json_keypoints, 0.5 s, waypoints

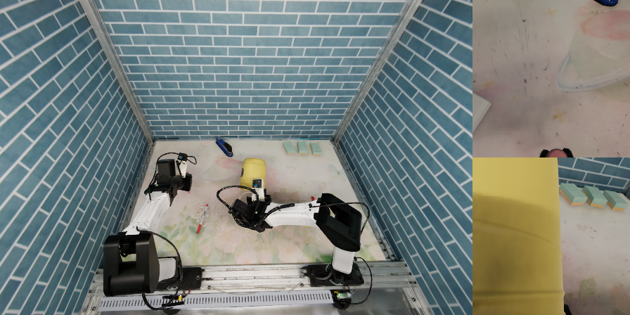R 308 -54 126, 89 -35 -30, -26 -92 29, 6. L 370 285 153, 71 -18 -68, -24 -97 0, 10. Camera -121 89 876, 64 -3 -77, -2 -100 1
{"right": {"points": [201.5, -11.9, 161.6, 311.4, -42.0, 122.0, 304.6, -65.8, 129.6]}, "left": {"points": [284.0, 306.1, 234.1, 365.9, 270.6, 152.6, 373.2, 299.5, 152.7]}}

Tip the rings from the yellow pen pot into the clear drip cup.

{"right": {"points": [171.6, -28.2, 251.5, 263.7, -46.7, 176.1, 271.5, -57.6, 191.0]}, "left": {"points": [284.8, 306.5, 234.8, 368.0, 275.8, 153.3, 372.7, 295.3, 153.3]}}
